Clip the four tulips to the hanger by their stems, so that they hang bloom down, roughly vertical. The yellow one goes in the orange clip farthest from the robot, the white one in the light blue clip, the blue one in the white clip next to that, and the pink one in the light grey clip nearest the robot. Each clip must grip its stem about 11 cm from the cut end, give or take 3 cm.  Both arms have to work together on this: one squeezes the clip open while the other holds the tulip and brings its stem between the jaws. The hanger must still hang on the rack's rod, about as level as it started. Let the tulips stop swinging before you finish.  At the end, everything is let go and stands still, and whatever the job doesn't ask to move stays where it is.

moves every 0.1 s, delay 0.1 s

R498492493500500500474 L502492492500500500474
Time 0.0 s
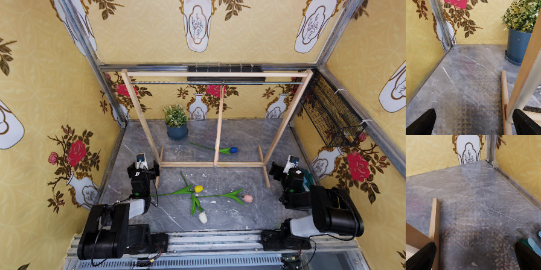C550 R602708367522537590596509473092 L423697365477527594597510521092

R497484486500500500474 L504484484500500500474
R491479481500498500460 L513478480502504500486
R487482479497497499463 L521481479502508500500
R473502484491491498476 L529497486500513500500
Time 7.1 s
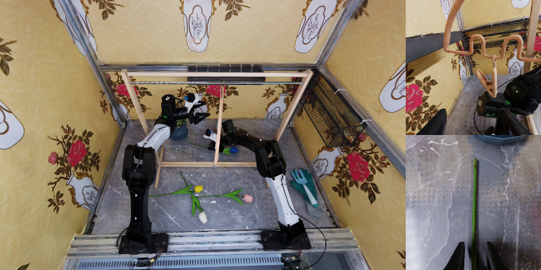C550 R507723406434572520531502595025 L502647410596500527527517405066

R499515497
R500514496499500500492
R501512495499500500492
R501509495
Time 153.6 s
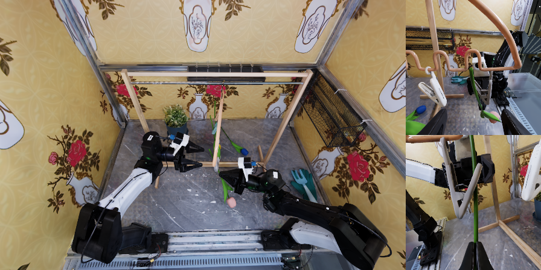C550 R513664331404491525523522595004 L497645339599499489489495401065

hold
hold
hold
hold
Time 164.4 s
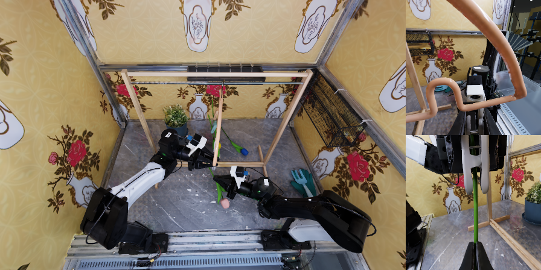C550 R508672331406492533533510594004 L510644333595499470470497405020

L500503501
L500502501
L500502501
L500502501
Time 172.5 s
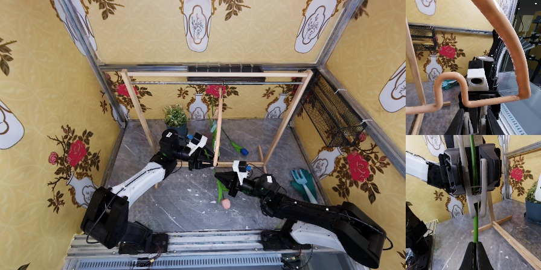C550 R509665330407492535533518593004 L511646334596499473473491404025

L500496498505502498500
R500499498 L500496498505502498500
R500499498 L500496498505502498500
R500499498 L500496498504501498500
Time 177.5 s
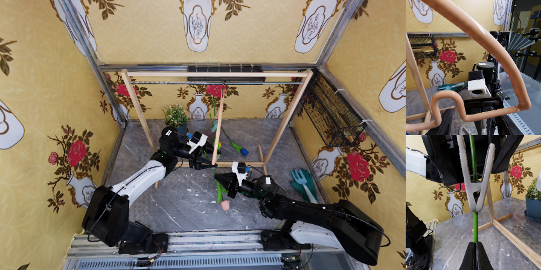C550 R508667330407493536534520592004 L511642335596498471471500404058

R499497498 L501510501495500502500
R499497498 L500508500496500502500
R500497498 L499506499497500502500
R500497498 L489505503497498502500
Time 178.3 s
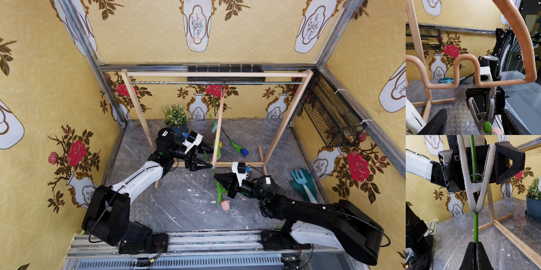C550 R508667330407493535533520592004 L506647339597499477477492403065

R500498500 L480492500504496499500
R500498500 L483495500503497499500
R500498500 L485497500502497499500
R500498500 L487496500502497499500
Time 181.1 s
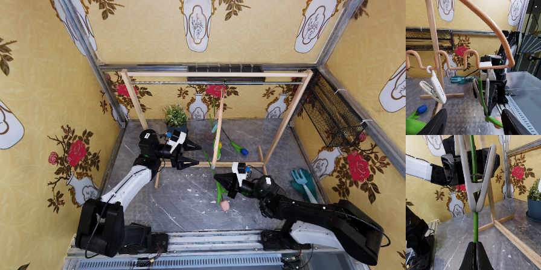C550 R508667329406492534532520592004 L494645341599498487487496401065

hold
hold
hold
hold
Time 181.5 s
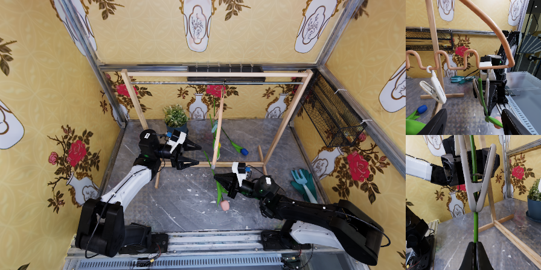C550 R508667329406492534532520592004 L494645341599498487487496401065

hold
hold
hold
hold
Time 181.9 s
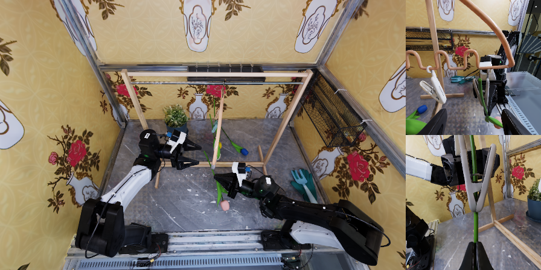C550 R508667329406492534532520592004 L494645341599498487487496401065

hold
hold
hold
hold
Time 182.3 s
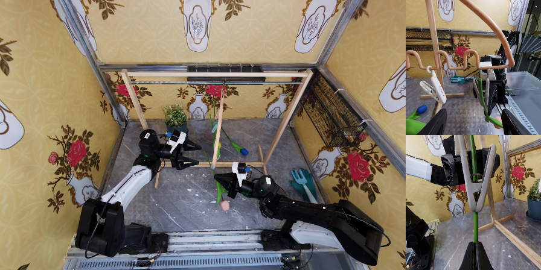C550 R508667329406492534532520592004 L494645341599498487487496401065

hold
hold
hold
hold
hold
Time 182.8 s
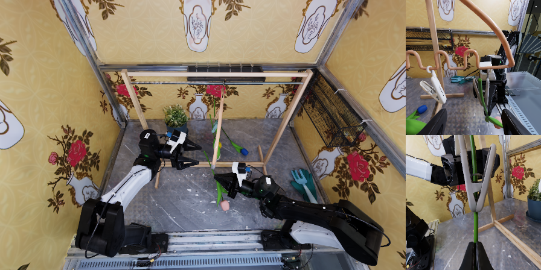C550 R508667329406492534532520592004 L494645341599498487487496401065

hold
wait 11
R500501503501500500497
R501503505502500499497
R501506510504500499497
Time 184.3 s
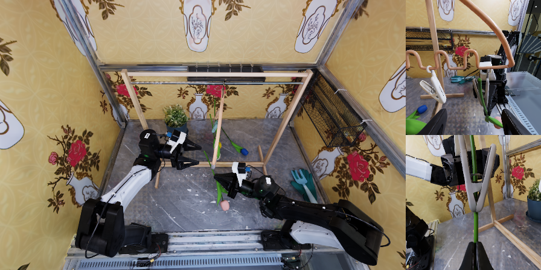C550 R508667330407492535533520592004 L494645341599498487487496401065

R502507511505499499497
R501505508505498499497
R501503504505498500497
R500501503505497500497
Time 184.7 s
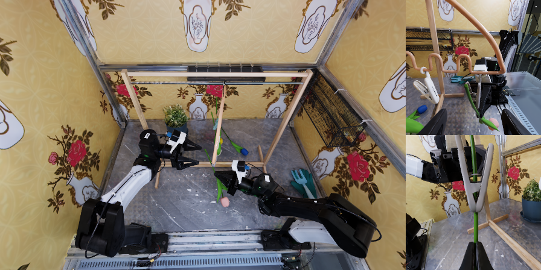C550 R509669334407492536534517592004 L494645341599498487487496401065

R500503505505498499497
R501503504504498499497
R500502504504498499497
R500503504504497499497
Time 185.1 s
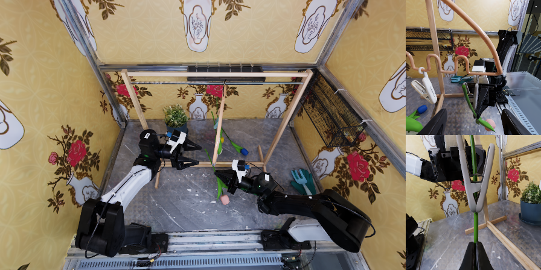C550 R509670336407491536534514593004 L494645341599498487487496401065

R500502504504498499497
R499501502503498499497
R499500499502498499497
hold
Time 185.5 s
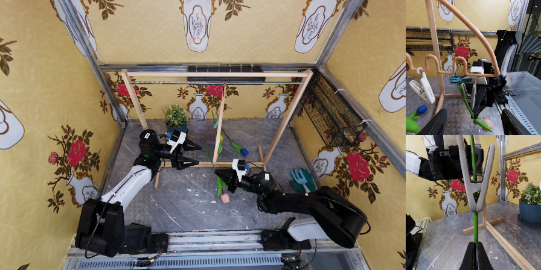C550 R510671337407490535534512593004 L494645341599498487487496401065

hold
hold
hold
hold
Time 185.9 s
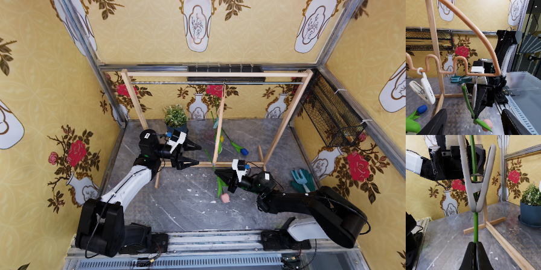C550 R509670337407490534533511594004 L494645341599498487487496401065

hold
hold
hold
hold
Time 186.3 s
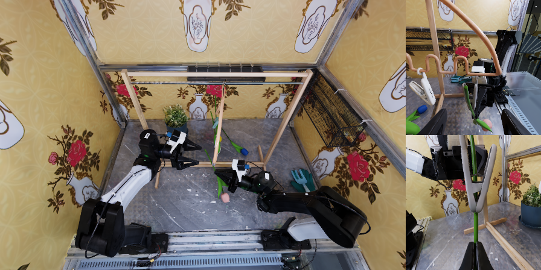C550 R509670337406490533532510594004 L494645341599498487487496401065

hold
hold
hold
hold
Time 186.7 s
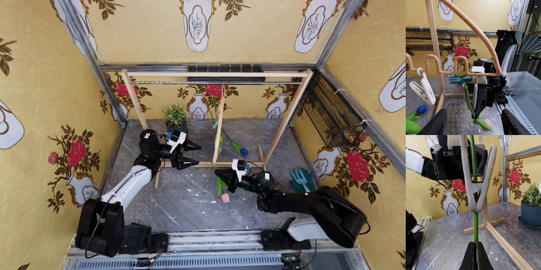C550 R509670337406490533532510594004 L494645341599498487487496401065

hold
hold
hold
hold
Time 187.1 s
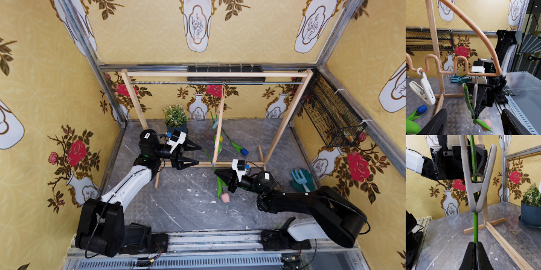C550 R509670337406490533532510594004 L494645341599498487487496401065

hold
hold
hold
hold
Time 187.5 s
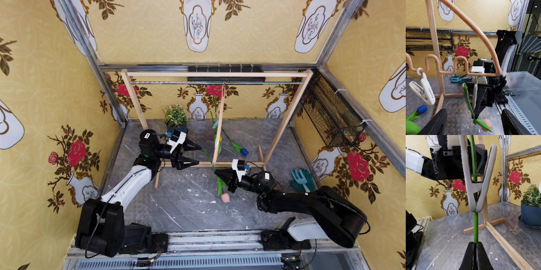C550 R509670337406490533532511594004 L494645341599498487487495401065

hold
hold
hold
hold
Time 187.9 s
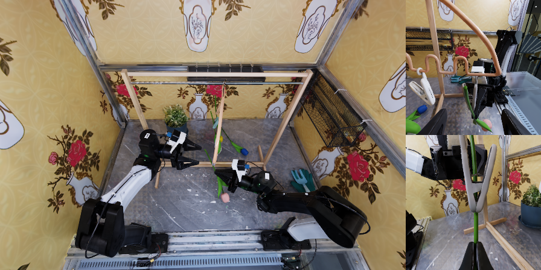C550 R509670337406490533532511594004 L494645341599498487487495401065

hold
hold
hold
hold
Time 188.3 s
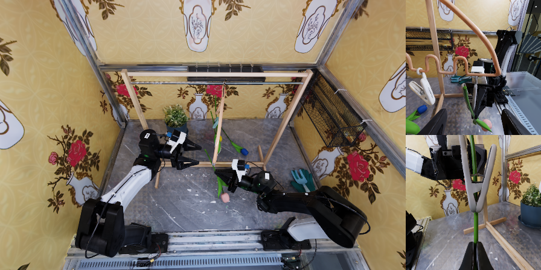C550 R509670337406490534533511594004 L494645341599498487487495401065

hold
hold
hold
hold
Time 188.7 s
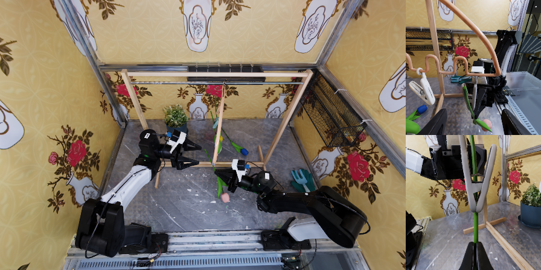C550 R509671337406490534533511594004 L494645341599498487487495401065

hold
hold
hold
hold
hold
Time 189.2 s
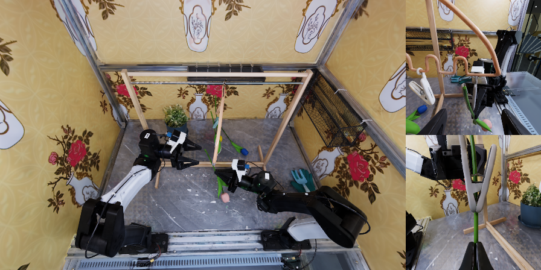C550 R509671337406490534533511594004 L494645341599498487487495401065

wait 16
R500500500500500500527
R500500500500500500527
R500500500500500500519
hold
hold
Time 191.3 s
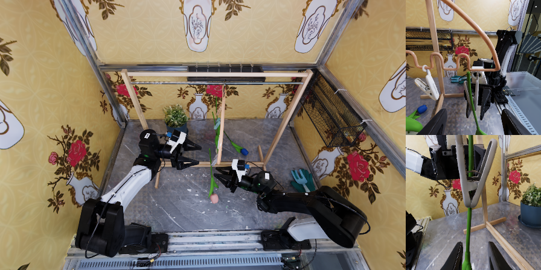C550 R509671337406490534533511594029 L494645341599498487487495401065

hold
hold
hold
hold
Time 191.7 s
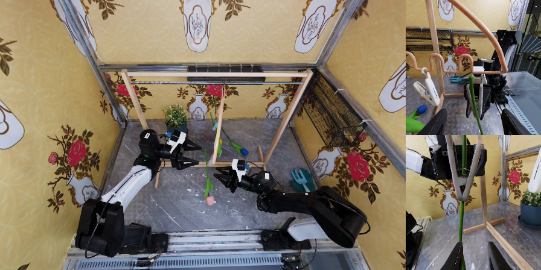C550 R509671337406490534533511594029 L494645341599498487487495401065

hold
hold
hold
hold
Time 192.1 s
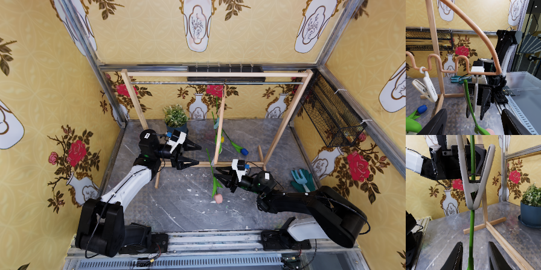C550 R509671337406490534533511594029 L494645341599498487487495401065

hold
hold
hold
hold
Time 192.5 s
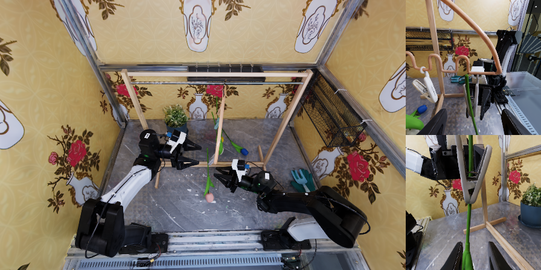C550 R509671337406490534533511594029 L494645341599498487487495401065

hold
hold
hold
hold
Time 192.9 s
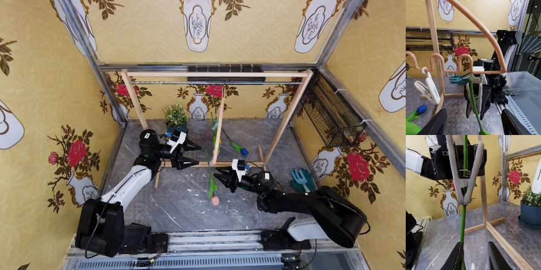C550 R509671337406490534533511594029 L494645341599498487487495401065

hold
hold
hold
hold
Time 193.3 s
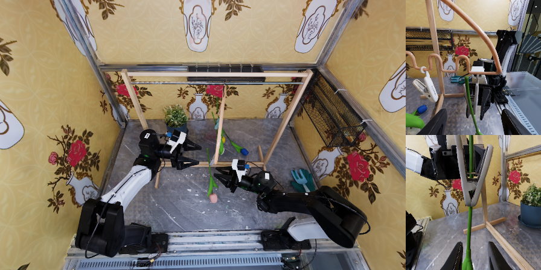C550 R509671337406490534533511594029 L494645341599498487487495401065

hold
hold
hold
hold
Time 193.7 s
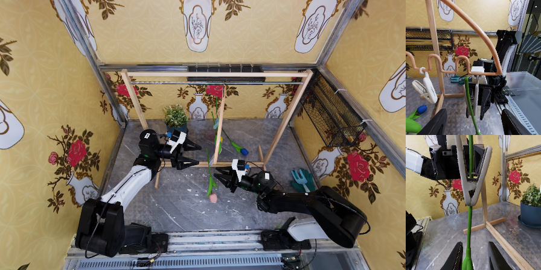C550 R509671337406490534533511594029 L494645341599498487487495401065

hold
hold
hold
hold
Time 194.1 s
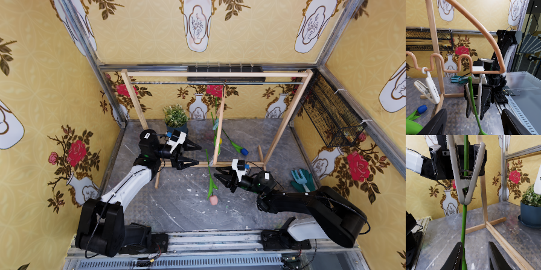C550 R509671337406490534533511594029 L494645341599498487487495401065

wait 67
R512502498 L503502515499498500500
R524503495 L506504530499495501500
R527504492499500499500 L507504536499494501500
R518500504496501497500 L508504541499492500500
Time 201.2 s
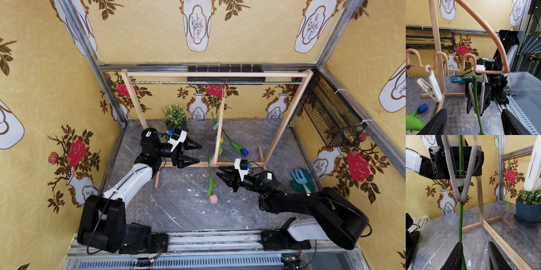C550 R515671338408491537536510593030 L495646346599499489488493401065

R506500520492502494500 L508505540500491500500
R501503534489505491500 L508505542500491500500
R499502540488506490500 L508502544501490500500
R500506541487507488500 L507501545501490500500
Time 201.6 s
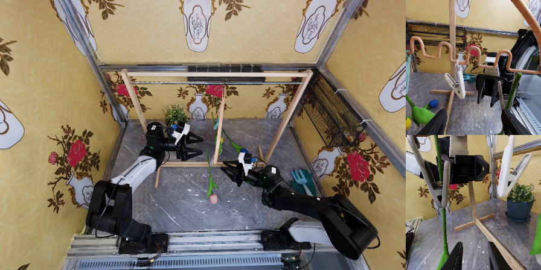C550 R517668345409495542541513590030 L496648356600499495495490401065

R501511541486507488500 L507503544501490500500
R502512541486507487500 L505502532501493500500
R504511542486508488500 L503501520502495500500
R504509537488507489500 L502498510502497500500
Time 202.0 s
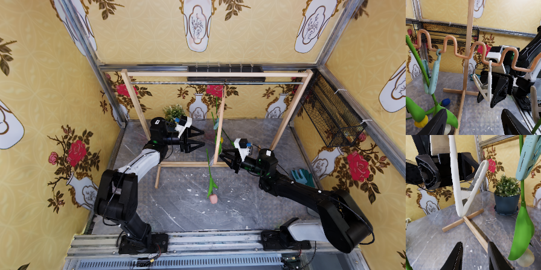C550 R517667359413509548549518585030 L498650366600500503503489401065

R507507537488508489500 L501497508503498500500
R508507538487508488500 L501498507
R508506532489507490500 L501497506
R511505532489507489500 L501499505
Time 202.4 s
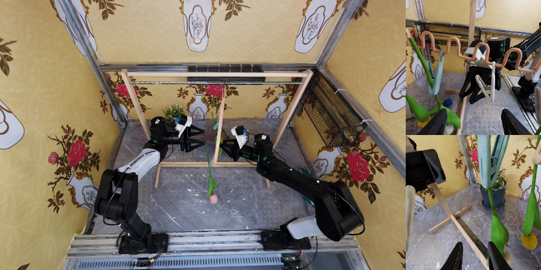C550 R519666375420523555559522578030 L498649367600500504504491400065

R513507532487507488500 L501502504
R511506525489505490500 L501503503
R515506526489506489500 L501502501
R519510526487507488500
